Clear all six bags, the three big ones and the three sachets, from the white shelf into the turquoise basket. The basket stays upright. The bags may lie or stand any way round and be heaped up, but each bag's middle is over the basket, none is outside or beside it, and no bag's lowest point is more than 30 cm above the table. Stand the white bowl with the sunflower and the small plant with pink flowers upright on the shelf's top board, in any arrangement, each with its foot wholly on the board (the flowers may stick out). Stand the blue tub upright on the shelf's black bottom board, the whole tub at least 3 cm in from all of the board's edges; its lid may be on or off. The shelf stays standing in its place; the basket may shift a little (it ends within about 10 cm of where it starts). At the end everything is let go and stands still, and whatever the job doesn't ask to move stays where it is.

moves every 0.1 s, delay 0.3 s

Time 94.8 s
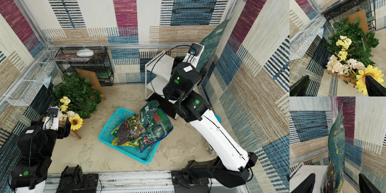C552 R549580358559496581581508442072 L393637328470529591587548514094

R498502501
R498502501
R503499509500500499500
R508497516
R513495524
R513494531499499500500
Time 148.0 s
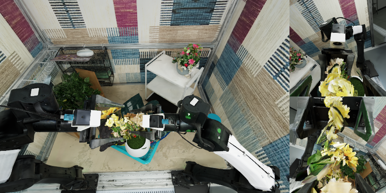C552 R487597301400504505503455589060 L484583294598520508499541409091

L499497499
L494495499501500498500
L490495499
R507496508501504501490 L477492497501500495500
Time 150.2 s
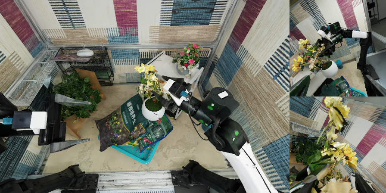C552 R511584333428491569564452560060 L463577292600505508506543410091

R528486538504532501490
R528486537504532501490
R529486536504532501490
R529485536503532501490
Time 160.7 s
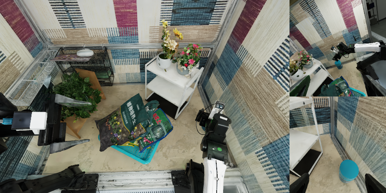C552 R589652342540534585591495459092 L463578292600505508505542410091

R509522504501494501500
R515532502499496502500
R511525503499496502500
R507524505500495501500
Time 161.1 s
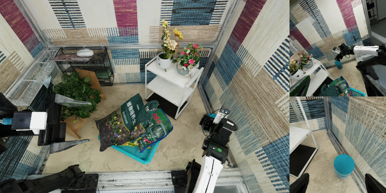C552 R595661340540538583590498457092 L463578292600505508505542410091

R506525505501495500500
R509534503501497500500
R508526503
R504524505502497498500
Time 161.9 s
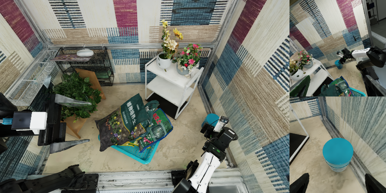C552 R601687338538547580590502456092 L463578292600505508505542410091

R503517507503497496500
R502517506504497496500
R502515506503498496500
R502509507504498495500
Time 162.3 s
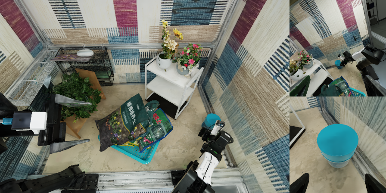C552 R602697338537549579590502456092 L463578292600505508505542410091

R503500507505498495500
R503499506504498495500
R502499506504498496500
R501503505502498497500
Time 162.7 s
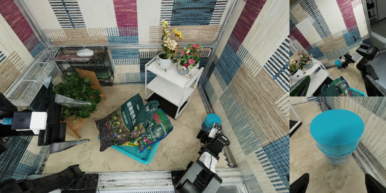C552 R602705338537550578590502456092 L463578292600505508505542410091

R500506503
R500505503502498498500
R500505503502498498500
R500503503502498498500
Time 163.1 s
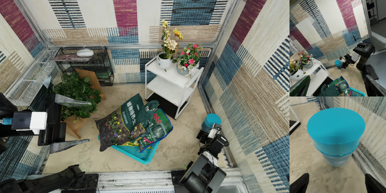C552 R603706339537548579590502456092 L463578292600505508505542410091

R499499504502498498500
R499497504502498498500
R499497503
R499499502
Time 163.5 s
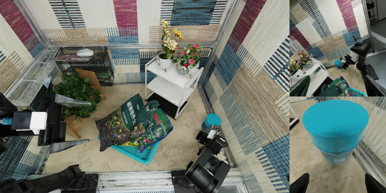C552 R603708339537548579590502457092 L463578292600505508505542410091

R498500502
R498500502
R498501502
R498501501
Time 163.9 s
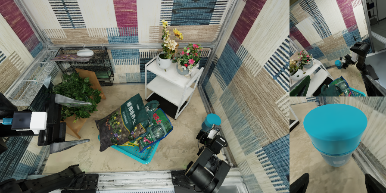C552 R603708339538547580590501457092 L463578292600505508505542410091

R498501501
R498500501
R498500501
hold
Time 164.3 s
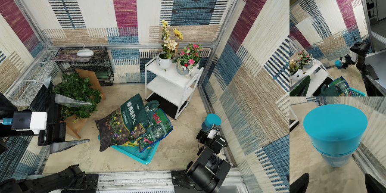C552 R603708340538547580590501457092 L463578292600505508505542410091

hold
hold
hold
R503500506503500498500
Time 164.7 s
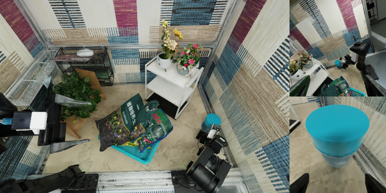C552 R603708340537546580591501458092 L463578292600505508505542410091

R506500513507500496500
R510499521511500495500
R516490527516501492500
R522477532518503489500
R524470533519503488500
R523467528517504489500
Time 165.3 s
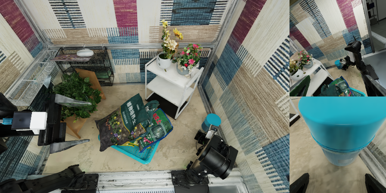C552 R602716344533547581592504460092 L463578292600505508505542410091

R519478521512504492500
R514489514508504495500
R513496512505503497500
R511497508504503499500
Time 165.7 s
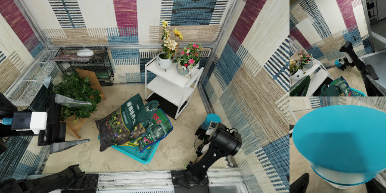C552 R606711351536535587592501461092 L463578292600505508505542410091

R510497507503503499500
R508501506502503500500
R508505505501503500500
R507506505501503500500
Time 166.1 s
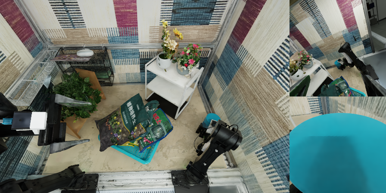C552 R608711354537531587592500461092 L463578292600505508505542410091

R507502504502503500500
R507499503502503500500
R507497502502503500500
R506497501502503500500
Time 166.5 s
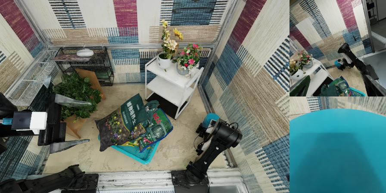C552 R608714355537532587592500461092 L463578292600505508505542410091

R506498501501503500500
R506498501501503500500
R505499501
R503500500
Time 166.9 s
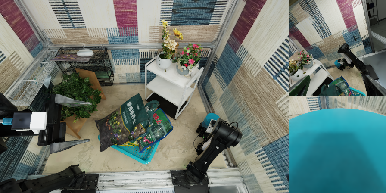C552 R608713355538532587592500460092 L463578292600505508505542410091

hold
hold
hold
hold
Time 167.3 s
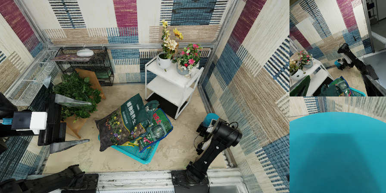C552 R609713355540531587591500458092 L463578292600505508505542410091

R499500500500500500495
R500500500500500500495
R500500500500500500490
R500500500500500500490
R500500500500500500490
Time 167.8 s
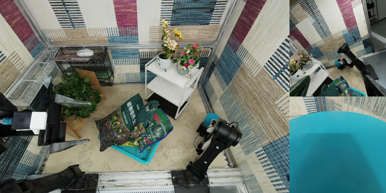C552 R609713355540531586591500458088 L463578292600505508505542410091

R500500500500500500490
R500500500500500500495
R500500500500500500495
R500500500500500500495
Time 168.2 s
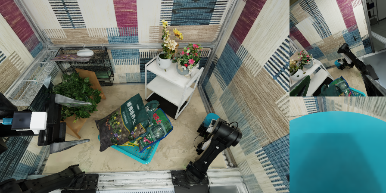C552 R609713355540531586591500458083 L463578292600505508505542410091

R500500500500500500505
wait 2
R497488501500498500500
R495477502499497500500
R488466506499491500500
R482463508499486501500
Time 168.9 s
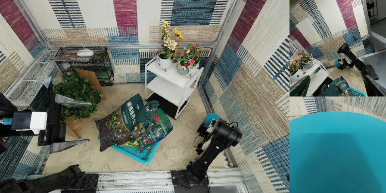C552 R609713355540531586591500458083 L463578292600505508505542410091

R475485512496479503500
R471504514494475504500
R469514516494472503500
R468512516497471502500
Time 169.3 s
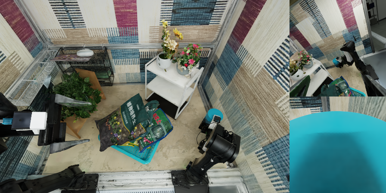C552 R607698358533525591594499466083 L463578292600505508505542410091

R470504518500471500500
R471499518502471499500
R470497518503470498500
R469498517503470498500
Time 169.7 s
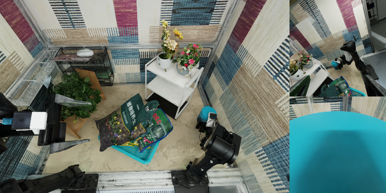C552 R598703364505531595600502494083 L463578292600505508505542410091

R468499516502470499500
R468500514502471500500
R473499510501476500500
R476501506501479500500
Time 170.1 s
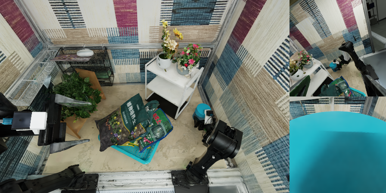C552 R593703370485529594599501516083 L463578292600505508505542410091

R478501504500482501500
R480502504500484501500
R482501503500485501500
R485500501500487501500
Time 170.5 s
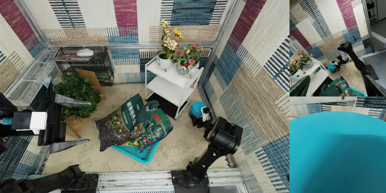C552 R587703373467528590594499534083 L463578292600505508505542410091

R486500501500488501500
R486500501500488502500
R486501502500488502500
R488500500500490502500
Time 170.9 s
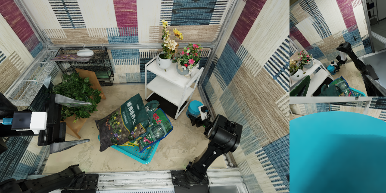C552 R584703375459528587590499543083 L463578292600505508505542410091

R490499498500493502500
R492499497500494502500
R493498497500495502500
R494498497500496502500
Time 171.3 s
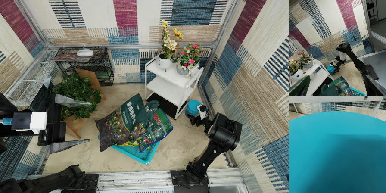C552 R582703376453528584587499549083 L463578292600505508505542410091

R494498498501496502500
R495497499501496501500
R497498499
R498499500
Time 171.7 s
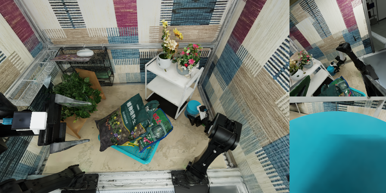C552 R581704376451528583586500551083 L463578292600505508505542410091

hold
hold
hold
hold
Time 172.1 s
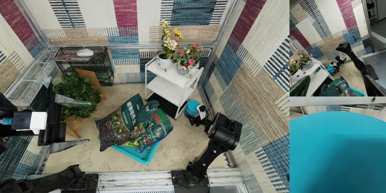C552 R581703376449527582585500553083 L463578292600505508505542410091

R496501503500497500500
R492502506501493501500
R486502510501488501500
R483503510501486502500
R482503509501485502500
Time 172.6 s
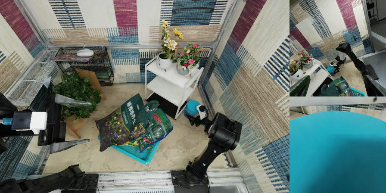C552 R579703377446526580582499557083 L463578292600505508505542410091

R482504507501485502500
R482506507500489502500
R481507507499492502500
R481508508499496502500
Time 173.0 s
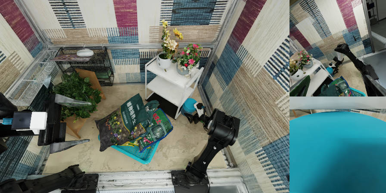C552 R574703382434524572573498568083 L463578292600505508505542410091

R485507510
R492503509
R497503509
R499504510501503500500
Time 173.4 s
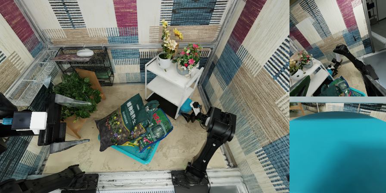C552 R568706384429523567568500573083 L463578292600505508505542410091

R499507510500503500500
R500506508
R501504508500503499500
R501503509501503499500
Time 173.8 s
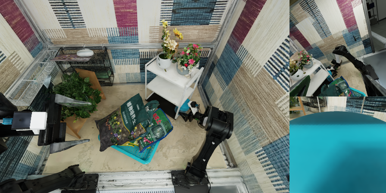C552 R566707385428522566568500574083 L463578292600505508505542410091

R500505509501503499500
R500505508500503499500
R502503506500503499500
R504501505500503499500
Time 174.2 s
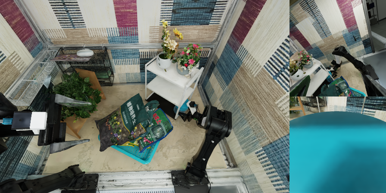C552 R564709387428522566568501574083 L463578292600505508505542410091

R504502504500503499500
R504502504500503499500
R504502504500503499500
R504502503499503499500
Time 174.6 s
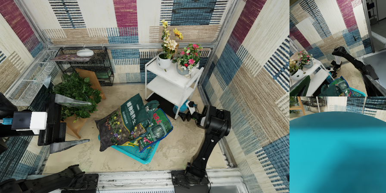C552 R564709387428522566568500574083 L463578292600505508505542410091

R503502503
R502502502
R502502501
hold
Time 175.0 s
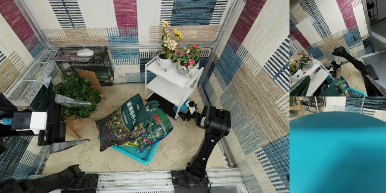C552 R565709388429522567569500572083 L463578292600505508505542410091

hold
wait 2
R503501497499500499514
R506501494499500499510
R512500487496501500500
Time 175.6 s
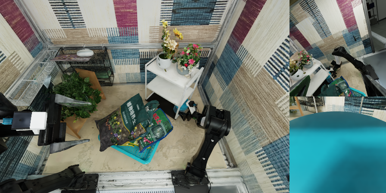C552 R565709388430522568569500572083 L463578292600505508505542410091

R516497482494501502496
R515494483494501502500
R510489485492501506484
R505487487489501510486
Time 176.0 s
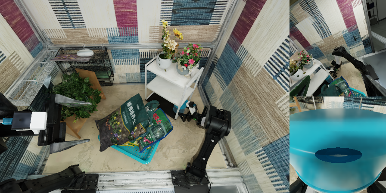C552 R568712387432526568571503570091 L463578292600505508505542410091

R505486488486503514481
R507485488484504516487
R504485490488503514493
R503484491488503514487
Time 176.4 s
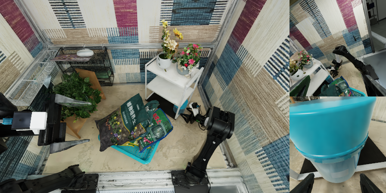C552 R571713383433531568574514566070 L463578292600505508505542410091

R502484490487504516488
R501483492490503513494
R500481495489504515490
R498481498488505517490
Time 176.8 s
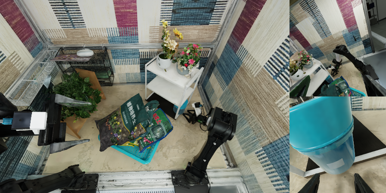C552 R573713381434534567575532558052 L463578292600505508505542410091

R498480499487506519485
R498480500486507520490
R497479500486507520486
R497478500486507520490
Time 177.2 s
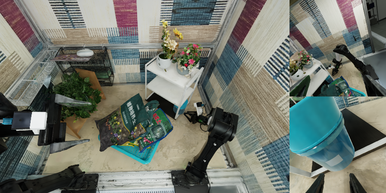C552 R574713380434535566573549548038 L463578292600505508505542410091

R497478500489505517490
R497480500491504514495
R497481500495502510500
R498482500499500507500
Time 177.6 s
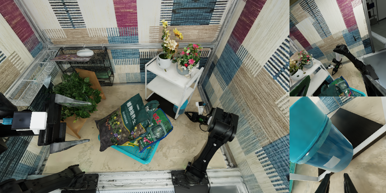C552 R574712381434535567567567532022 L463578292600505508505542410091

R498482500501499505500
R498482500503499503500
R498482499503499503500
R498482499503498502500
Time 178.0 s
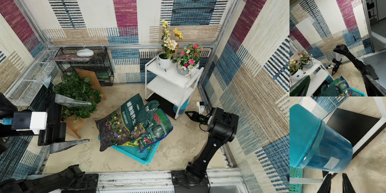C552 R574711381434535566564573525020 L463578292600505508505542410091

R497484499503498502500
R497490499502498502500
R498496499
hold
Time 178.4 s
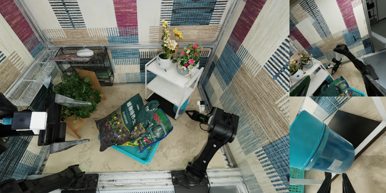C552 R574708381433533567563573527020 L463578292600505508505542410091

hold
hold
hold
hold
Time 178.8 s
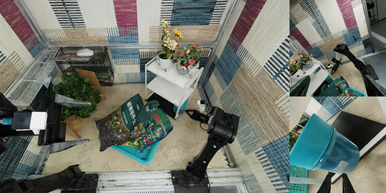C552 R573707381432532566561574528020 L463578292600505508505542410091

R502503500498502502500
R503505499496505505500
R503507499495507507500
R503510498494508509500
R500509503495507507500
R498508509497506504500
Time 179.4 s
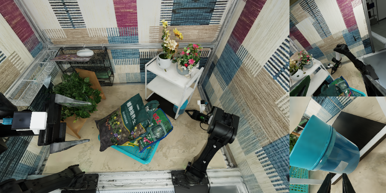C552 R573707381432531567559577525020 L463578292600505508505542410091

R494508513498504502500
R492511514497504501500
R490514514496504501500
R492514514497505501500
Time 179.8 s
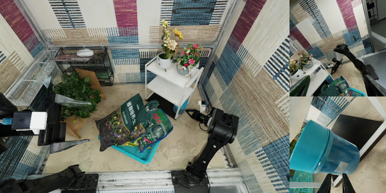C552 R573706382434528570556580521020 L463578292600505508505542410091

R492514515497505500500
R493514515497505500500
R493513515497505500500
R493512516498505499500
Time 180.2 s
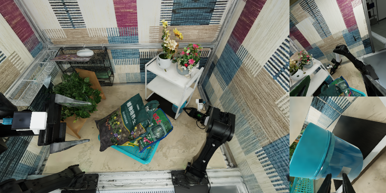C552 R568706387434528570554582519020 L463578292600505508505542410091

R494511518499505499500
R494509519499505499500
R498509515500505499500
R499509514500505498500
